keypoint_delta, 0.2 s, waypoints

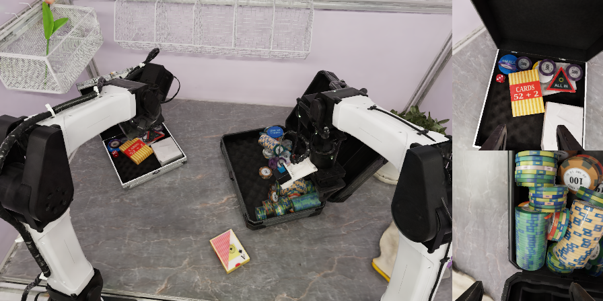R 224 604 413, 4 99 -11, -29 12 95, 75. L -245 552 575, -41 75 52, 76 -2 64, 45. Camera 721, 0 75 66, 100 0 0

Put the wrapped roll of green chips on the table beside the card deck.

R500500500501500495499501504 L500528505503515487503514474
